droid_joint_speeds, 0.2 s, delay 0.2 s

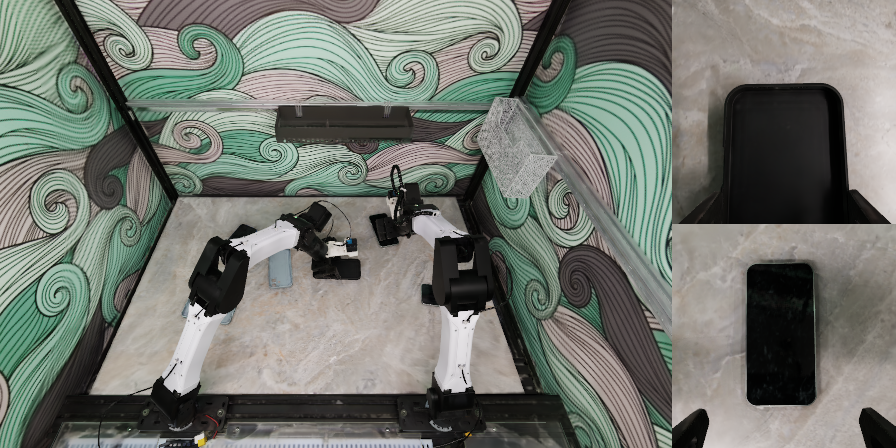R joints 5 122 91 -29 -4 -6, 518 -243 81, 51 12 -85, 22 -97 0, 93. L joints -34 136 109 -44 27 52, 395 -58 49, 0 -54 -84, -100 2 -1, 73. Camera -137 -51 883, 65 0 -76, 0 -100 0

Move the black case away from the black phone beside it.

[0.03, 0.37, 0.37, 0.01, 0.00, 0.02, 0.00, -0.01, 0.06, 0.05, -0.12, 0.04, 0.24, 0.40]
